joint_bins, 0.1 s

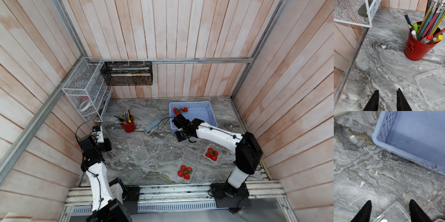R joints 45 99 75 -46 12 18, 300 -56 123, 37 9 -92, 40 -92 7, 53. L joints 33 47 32 -23 19 13, 261 408 171, 79 13 -59, 16 -99 1, 26. Camera -125 51 900, 63 -2 -78, -3 -100 -1

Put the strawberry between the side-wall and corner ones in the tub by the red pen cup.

119 142 144 130 124 120 145 128 128 128 128 128 128 67
